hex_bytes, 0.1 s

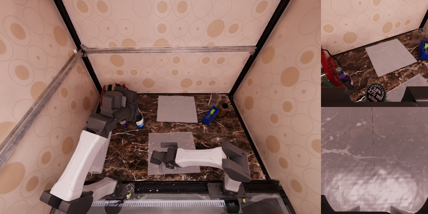R 45 845 230, -1 94 33, 100 1 0, 55. L -129 547 421, 36 50 79, 91 0 -41, 27. Camera 876, 0 77 64, 100 0 0

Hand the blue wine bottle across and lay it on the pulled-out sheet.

8008007F980C801802415800800800800800800FFF
